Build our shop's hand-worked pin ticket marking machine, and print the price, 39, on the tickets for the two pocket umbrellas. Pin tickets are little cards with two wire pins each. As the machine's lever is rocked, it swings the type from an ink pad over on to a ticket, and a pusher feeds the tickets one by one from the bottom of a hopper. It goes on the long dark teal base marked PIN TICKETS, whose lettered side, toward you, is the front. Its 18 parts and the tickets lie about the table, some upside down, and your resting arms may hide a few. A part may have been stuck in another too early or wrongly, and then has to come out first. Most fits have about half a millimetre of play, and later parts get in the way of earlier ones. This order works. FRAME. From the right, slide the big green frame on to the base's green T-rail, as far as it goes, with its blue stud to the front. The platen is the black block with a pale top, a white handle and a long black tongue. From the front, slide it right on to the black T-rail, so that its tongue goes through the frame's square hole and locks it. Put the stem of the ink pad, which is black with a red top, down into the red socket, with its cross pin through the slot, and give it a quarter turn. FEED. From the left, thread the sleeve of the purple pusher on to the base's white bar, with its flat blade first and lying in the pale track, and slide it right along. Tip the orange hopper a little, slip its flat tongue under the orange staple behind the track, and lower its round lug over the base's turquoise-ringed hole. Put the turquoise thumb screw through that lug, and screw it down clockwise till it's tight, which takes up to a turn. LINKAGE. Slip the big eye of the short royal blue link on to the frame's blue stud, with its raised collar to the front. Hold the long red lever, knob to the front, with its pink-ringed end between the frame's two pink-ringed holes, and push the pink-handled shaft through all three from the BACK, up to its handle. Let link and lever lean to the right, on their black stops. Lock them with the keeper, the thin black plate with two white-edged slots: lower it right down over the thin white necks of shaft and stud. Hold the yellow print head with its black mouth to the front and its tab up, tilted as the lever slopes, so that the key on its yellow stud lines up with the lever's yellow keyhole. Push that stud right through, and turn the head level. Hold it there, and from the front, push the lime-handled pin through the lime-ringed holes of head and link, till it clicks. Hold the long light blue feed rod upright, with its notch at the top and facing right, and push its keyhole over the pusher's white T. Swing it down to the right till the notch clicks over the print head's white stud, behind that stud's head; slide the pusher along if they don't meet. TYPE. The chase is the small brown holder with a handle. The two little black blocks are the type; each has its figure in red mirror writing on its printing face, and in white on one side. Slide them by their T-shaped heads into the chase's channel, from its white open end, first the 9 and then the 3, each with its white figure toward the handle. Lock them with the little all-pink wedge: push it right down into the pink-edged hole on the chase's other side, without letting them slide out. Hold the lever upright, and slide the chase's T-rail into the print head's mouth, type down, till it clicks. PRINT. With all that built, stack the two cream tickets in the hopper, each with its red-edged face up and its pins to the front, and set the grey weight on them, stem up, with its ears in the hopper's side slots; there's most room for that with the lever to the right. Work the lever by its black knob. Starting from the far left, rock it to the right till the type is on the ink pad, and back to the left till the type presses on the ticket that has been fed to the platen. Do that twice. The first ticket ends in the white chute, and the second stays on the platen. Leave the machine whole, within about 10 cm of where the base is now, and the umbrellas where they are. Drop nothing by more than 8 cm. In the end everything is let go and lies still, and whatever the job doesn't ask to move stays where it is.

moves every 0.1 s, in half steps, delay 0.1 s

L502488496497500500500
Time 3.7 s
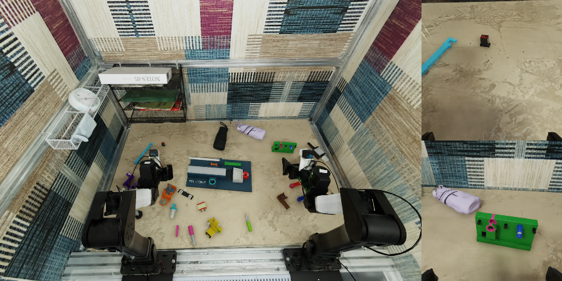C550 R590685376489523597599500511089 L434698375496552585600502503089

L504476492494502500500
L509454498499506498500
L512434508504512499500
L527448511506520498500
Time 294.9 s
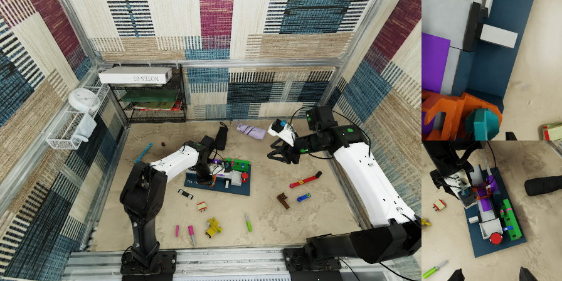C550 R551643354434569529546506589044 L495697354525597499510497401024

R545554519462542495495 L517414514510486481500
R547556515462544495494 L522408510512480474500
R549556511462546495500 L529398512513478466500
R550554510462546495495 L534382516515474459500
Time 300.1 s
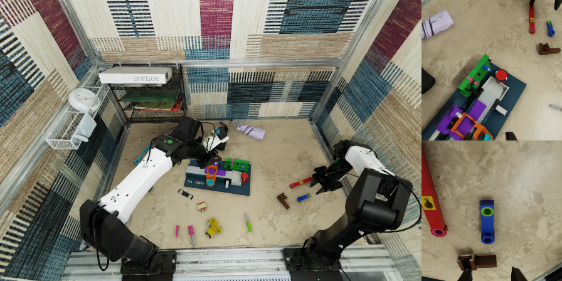C550 R606695340475596489538499408033 L503651356567568529541498409024

hold
hold
hold
R500498503
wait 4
R505520512504500499500
R510540521506498498500
R512556521506498498500
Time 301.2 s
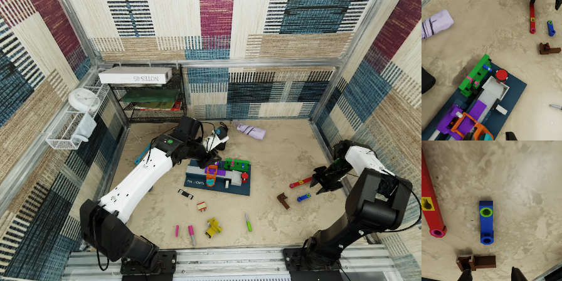C550 R607696341475596490538500408033 L503651356567568529542498409024

R510566518
R507560515504496499500
R504552515506496498500
R503538513506496498500
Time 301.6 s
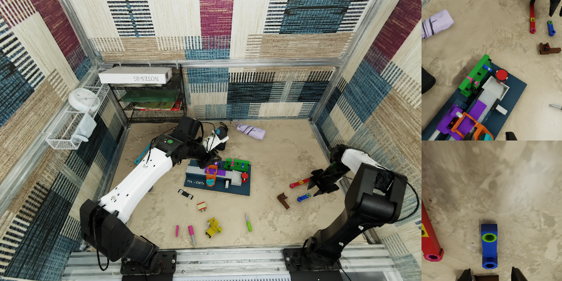C550 R607705342475596489538500407033 L503651356567568529542498409024

R499532508506496498500
R498530507
R497530503
R496528501
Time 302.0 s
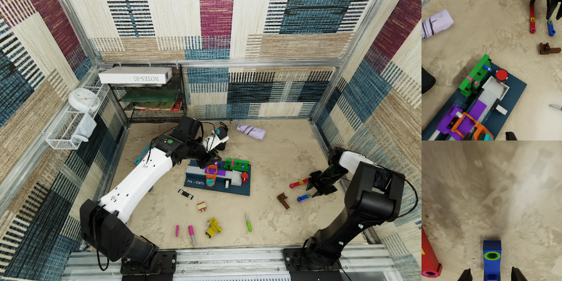C550 R608708342476597491538501407033 L503651356567568529542498409024

R496522501
R496522501500496500500
R494524500
R493526498497496503500
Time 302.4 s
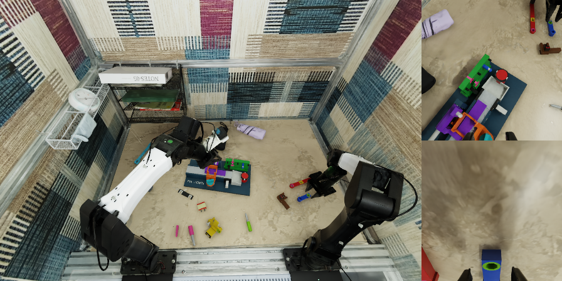C550 R608711342476597491538501407033 L503651356567568529542498409024

R492520496
R493514501
R493508501
R494508502
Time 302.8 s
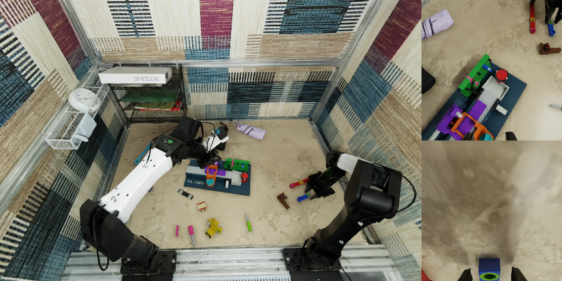C550 R607712342475596490538500407033 L503651356567568529542498409024

R494508502500496500495
R493508501501496502495
R494508500500498500490
R496506498500498500490
R498502501500498500491
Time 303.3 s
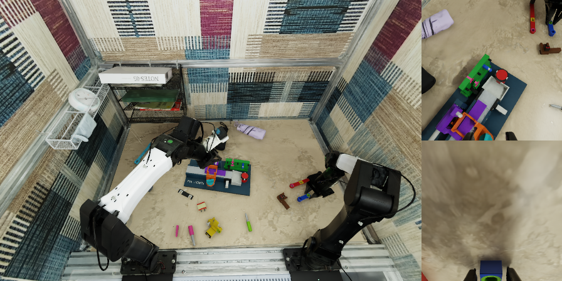C550 R607713342475596490539500408021 L503651356567568529542498409024

R498500501500500500495
hold
hold
hold
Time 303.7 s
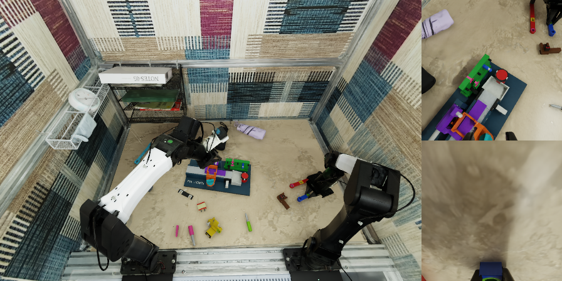C550 R607713342475596489539500408016 L503651356567568529542498409024

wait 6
R500500500500500500495
R500500500500500500495
R500500500500500500495
R500500500500500500505
hold
hold
hold
hold
hold
R502480499
R500460497
R502442506506500498500
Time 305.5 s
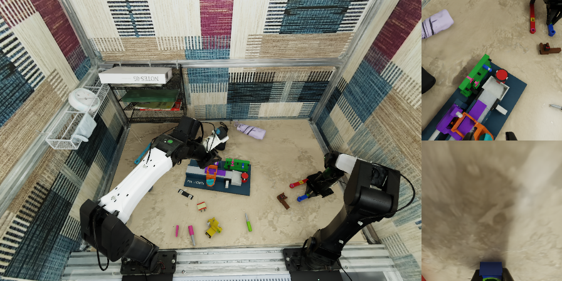C550 R606713341475596488539499408016 L503651356567568529542498409024

R508428519516500494500
R516414531527500488500
R520408536534500484500
R519406544542498478500
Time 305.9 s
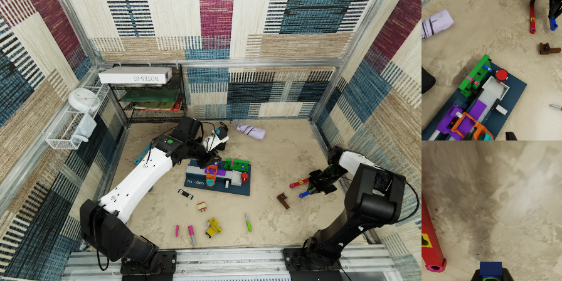C550 R608703345479598497539506408016 L503651356567568529542498409024

R519408550545496473500
R510422562547494466500
R507436573549492461500
R493460582546490458500
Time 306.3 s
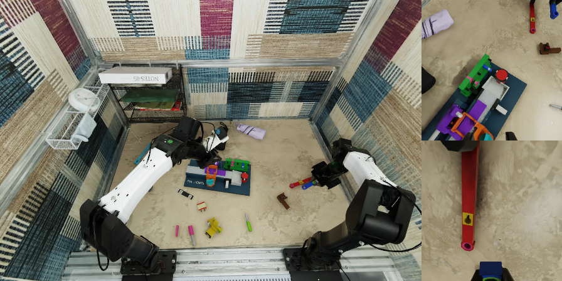C550 R607692351491598516546519413016 L503651356567568529542498409024

R484480584545488457500
R472492584545490460500
R469492587547492460500
R484482577544498468500
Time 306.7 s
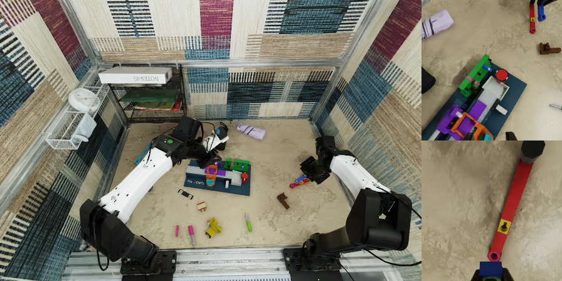C550 R599694359505595530559521422016 L503651356567568529542498409024

R478470576549498471500
R468466577553498473500
R469466566547500478500
R457460560551500483500
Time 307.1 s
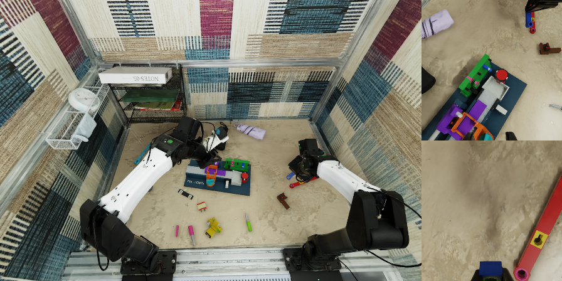C550 R591696366513589544568525431016 L503651356567568529542498409024

R455452562558502485500
R460456552552502487500
R448448547556502492500
R445438546560504494500
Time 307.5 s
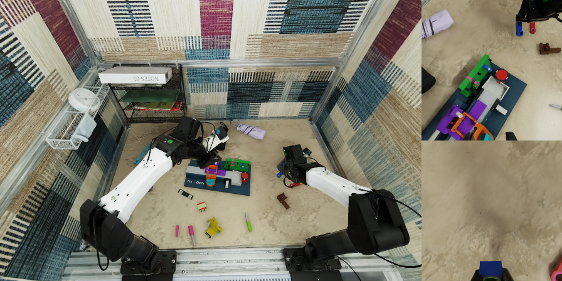C550 R582696369516580558573530439016 L503651356567568529542498409024

R447440540557504496500
R443434532558504501500
R442428528560506506500
R447430521557506509500
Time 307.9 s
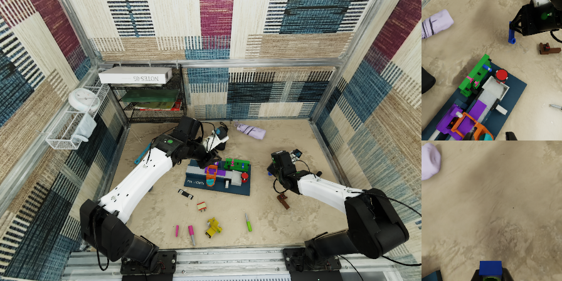C550 R570695370514568572577538449016 L503651356567568529542498409024

R444426511558506513500
R444420502560508518500
R450422500555508519500
R450418490556508526500
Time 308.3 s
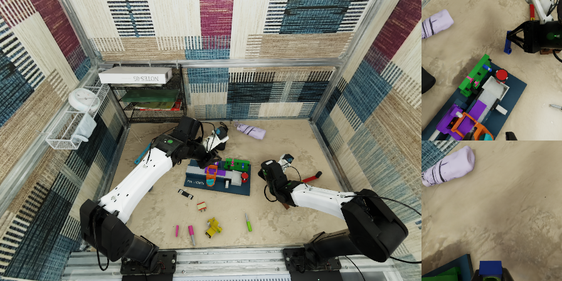C550 R559692367509554583578548460016 L503651356567568529542498409024

R453418482557508530500
R459422480551508530500
R460420474549508537500
R460416468549506542500
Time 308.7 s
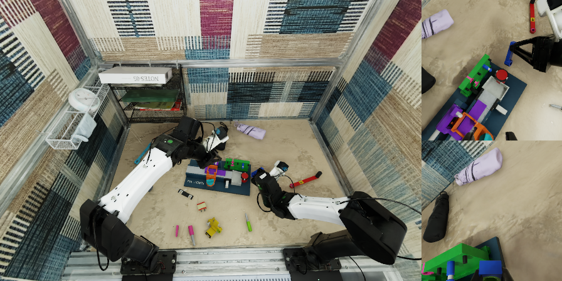C550 R550688362503540592575559472016 L503651356567568529542498409024

R469424469545506541500
R470432471541502542500
R468436475539500546500
R474456501531500539500
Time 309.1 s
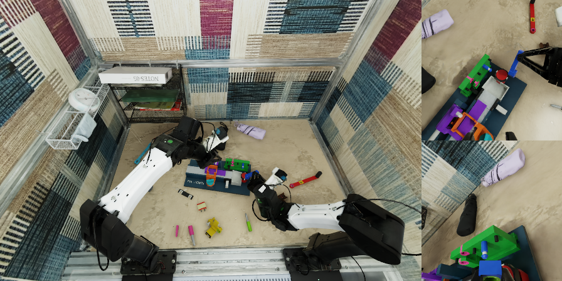C550 R543684355494526596567573485016 L503651356567568529542498409024

R482478528524504532500
R497484552520508527500
R502480558519506523500
R499462548521504524500
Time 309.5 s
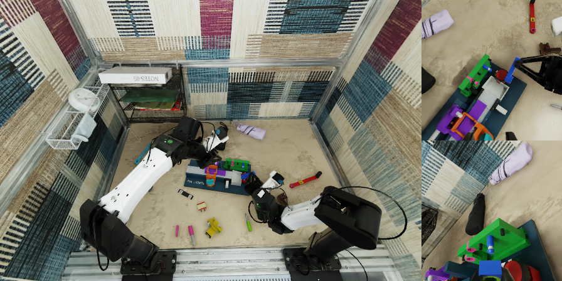C550 R542689358494523597563576486016 L503651356567568529542498409024

R491458539521500522500
R490468529517500517500
R494480526513500512500
R497482524512500511500
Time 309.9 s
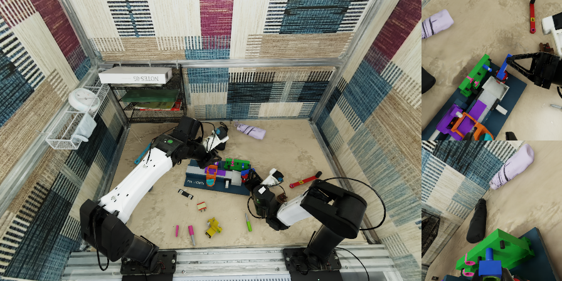C550 R542690362494520598560579488016 L503651356567568529542498409024

R498476523512502511500
R496476519512500511500
R496478517513500510500
R499482517512502508500
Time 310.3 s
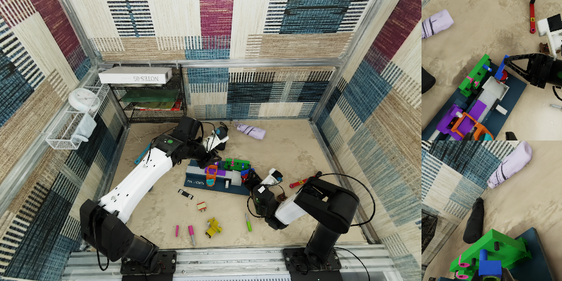C550 R542692363493520598560579488016 L503651356567568529542498409024

R499482517511502507500
R499478514509502508500
R499478514509502508500
R499478511508502506500
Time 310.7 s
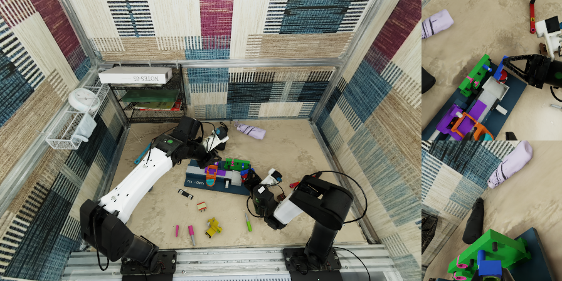C550 R542693364494519598560579488016 L503651356567568529542498409024

R499478511508502506500
R499478511508502506500
R499478511508502506500
R499478511508502506500
R498482507507500505500
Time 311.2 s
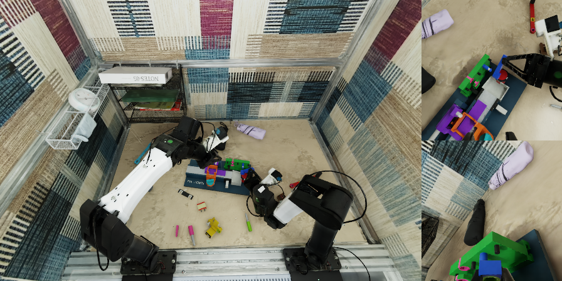C550 R542691365494518598558581489016 L503651356567568529542498409024

R500488503
R498494501
hold
hold
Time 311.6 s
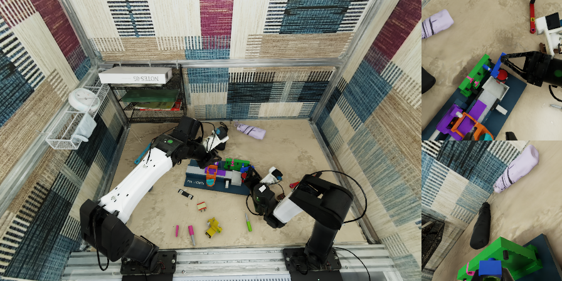C550 R541690365494515599557582491016 L503651356567568529542498409024

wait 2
R503504500500502500500
R505506503
R505504503
R504500502
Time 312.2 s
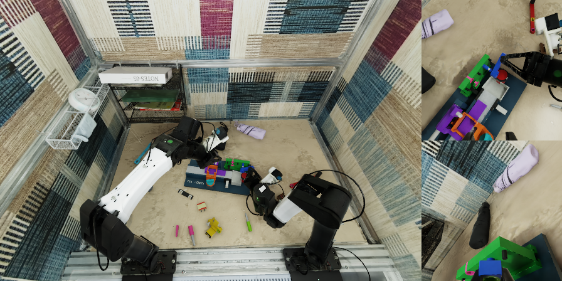C550 R542691366494516599557581490016 L503651356567568529542498409024

hold
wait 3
R501498502500502500507
R500498503
R501498507
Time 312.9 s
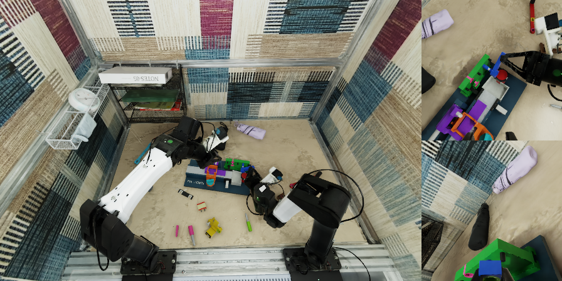C550 R542690366494515599557582491016 L503651356567568529542498409024

R501498510
R502502509502500499500
R503504510
R502504512
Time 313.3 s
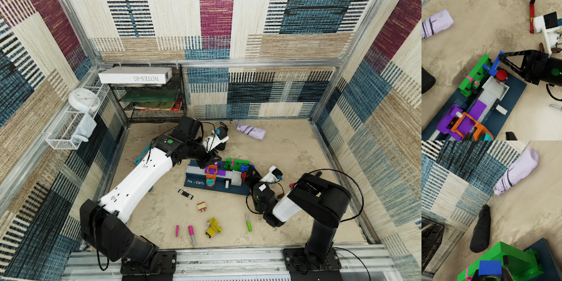C550 R542690367495515599557581491016 L503651356567568529542498409024

R499498511
R499500508
R498500504
hold
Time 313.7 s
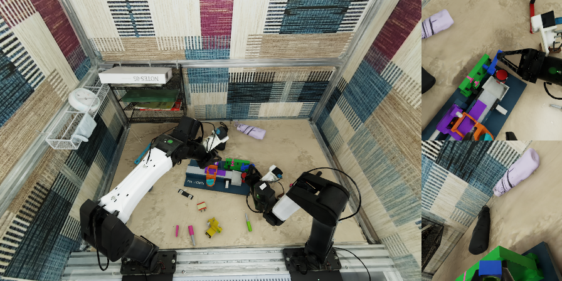C550 R543690368495514599557582491016 L503651356567568529542498409024

hold
R501500510500500500509
R501500517
R503500519
R501500517
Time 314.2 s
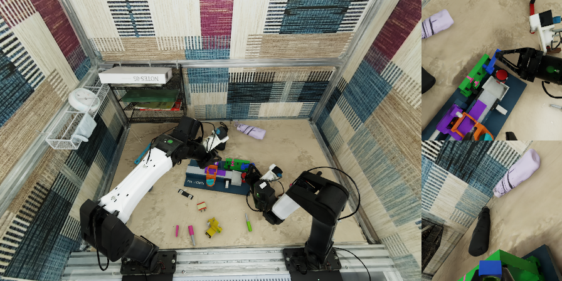C550 R543690370495514599557582491016 L503651356567568529542498409024

R503498516
R504498517
R504498515
R503498510
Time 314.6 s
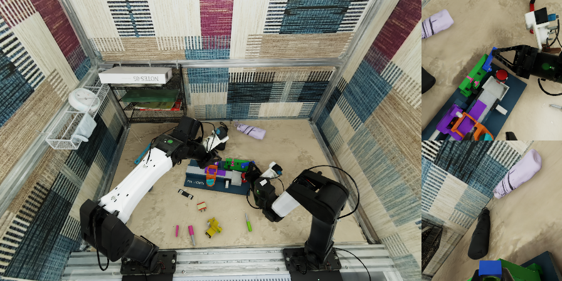C550 R543690372494515599557582491016 L503651356567568529542498409024

R505498506501504502500
R504498505
R504496505
R505496503
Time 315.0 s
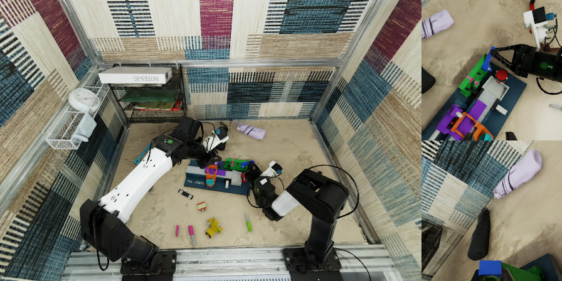C550 R543690373494515599557581491016 L503651356567568529542498409024

R505496503
R505496503
R504498502
R504498502
R504498502
R504498502
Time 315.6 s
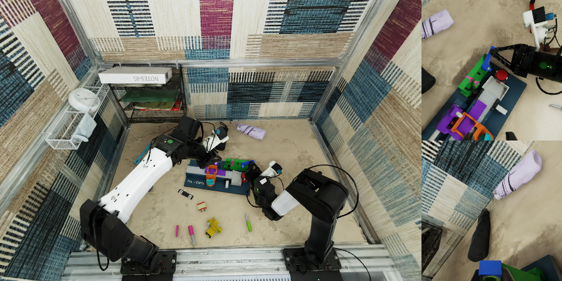C550 R543690373495514599557582491016 L503651356567568529542498409024

R503498500
R503498500
R503498500
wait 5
R500500500504500507500
R499500498507500515500
R500504497507500520500
R502504499505500522500
R502506496504498517500
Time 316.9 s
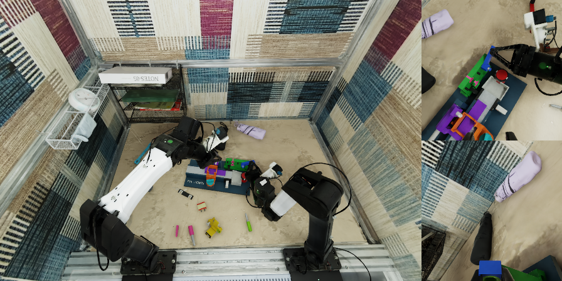C550 R544691373496512599551585492016 L503651356567568529542498409024

R502508496502496514500
R499508496501494510500
R499506496500494506500
R499504496500494503500
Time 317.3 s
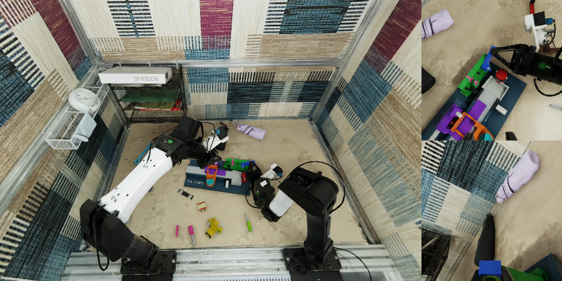C550 R544691373497510599547588492016 L503651356567568529542498409024

R499504496500494503500
R499504496500494503500
R499504496500494503500
R499504496498494501500
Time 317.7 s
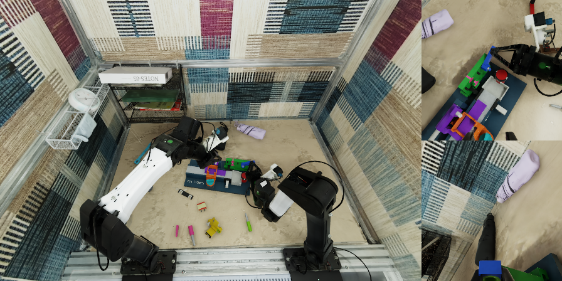C550 R544691373496510599546589493016 L503651356567568529542498409024

R499504496
R497502497
R497502497
R497502497
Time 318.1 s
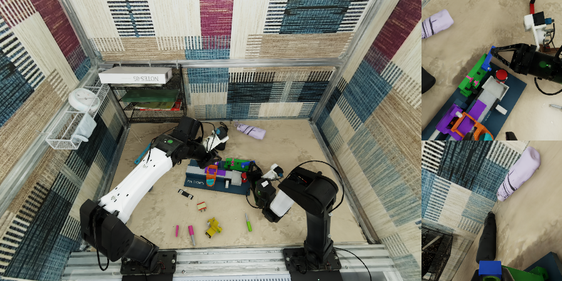C550 R544691373495510599545589493016 L503651356567568529542498409024

R497502497
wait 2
R496500498
R496496498500500497500
R496496498500500497516
R500498500500500497516
R498498501500500497510
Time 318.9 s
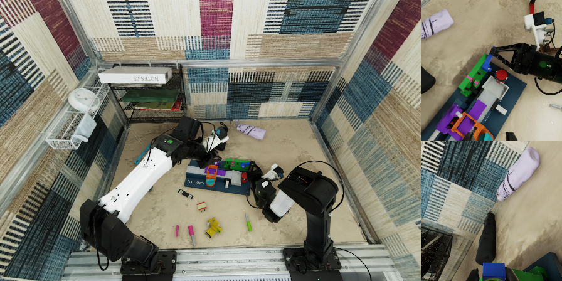C550 R545691373495510599545589493031 L503651356567568529542498409024

hold
R497498500
hold
hold
hold
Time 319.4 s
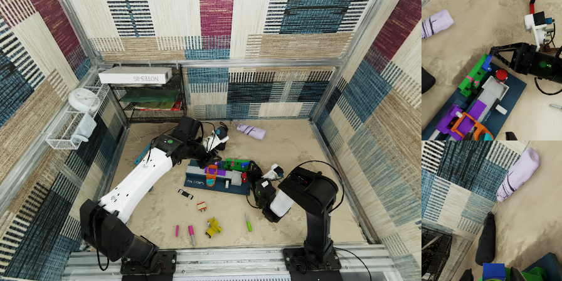C550 R545691373495510599546589493032 L503651356567568529542498409024

hold
hold
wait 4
R504496483
R511492467
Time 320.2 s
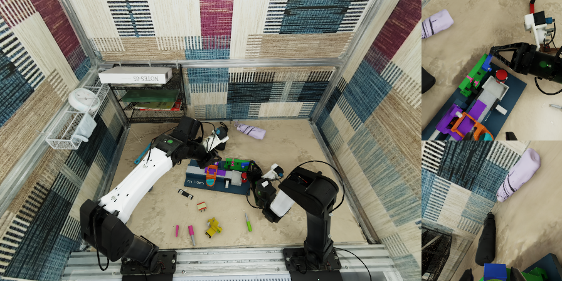C550 R545691373495510599546588493032 L503651356567568529542498409024

R517484452
R520480446503500503500
R514460464508502509500
R509444482513502515500
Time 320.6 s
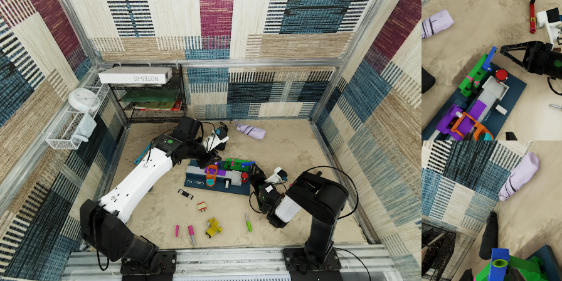C550 R547687365494509599546589495032 L503651356567568529542498409024

R506410498522502523500
R506390500527502529500
R502406524517500514500
R499426551506500498500
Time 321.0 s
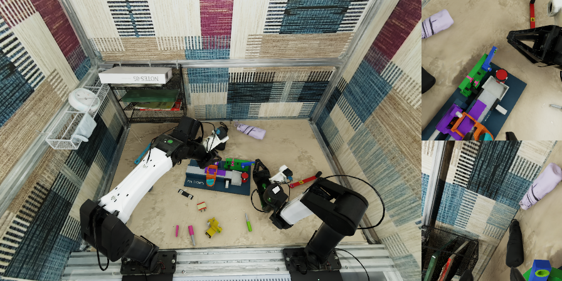C550 R547671365495495600534594507032 L503651356567568529542498409024

R502476574488500479500
R506522584473500465500
R500552562469496466500
R504566560463494466500
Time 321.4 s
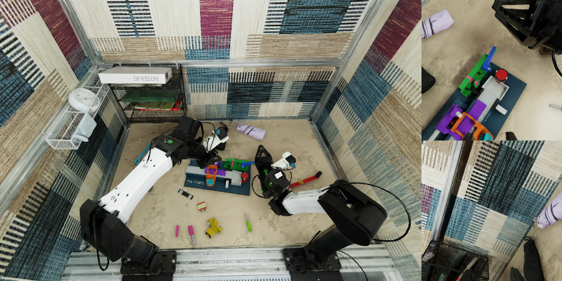C550 R551664377500498600541591502032 L503651356567568529542498409024

R510574562460496465500
R507564554465496472500
R518568555461496473506
R527578553457496471506
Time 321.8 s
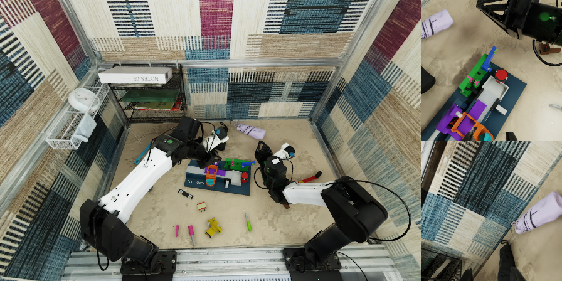C550 R554670385502512599552585488034 L503651356567568529542498409024

R523568546462496477500
R535572544458498478500
R542578540452496478500
R534566534459496482500
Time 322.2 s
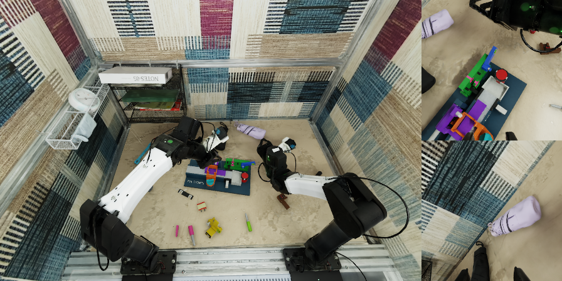C550 R560676392505529596560576474037 L503651356567568529542498409024

R546568529456496485500
R552574524450496484500
R540566519458496488500
R550566513455498491500
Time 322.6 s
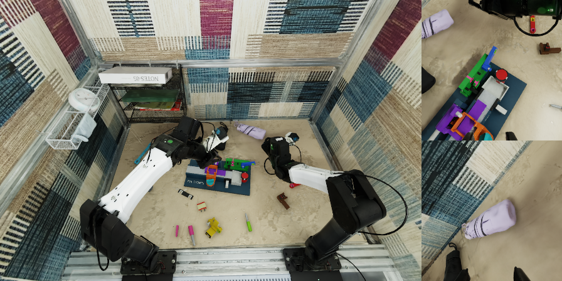C550 R569680398509544589565565461037 L503651356567568529542498409024

R558570503450498493500
R547560502456498495500
R557556496453498498500
R564562485448498500500
